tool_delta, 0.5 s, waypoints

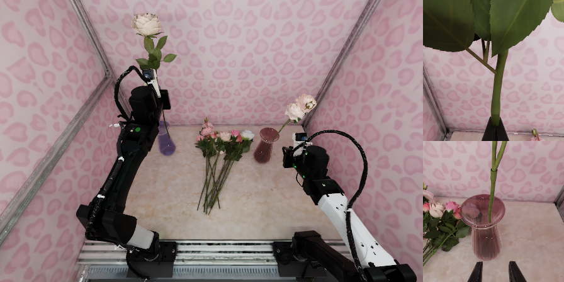R 322 615 462, -7 37 93, 100 1 8, 25. L -211 390 589, -6 3 100, 100 2 6, 2. Camera 885, -1 77 64, 100 2 0

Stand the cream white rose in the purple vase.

R499499499500500501501 L517432578497519500498
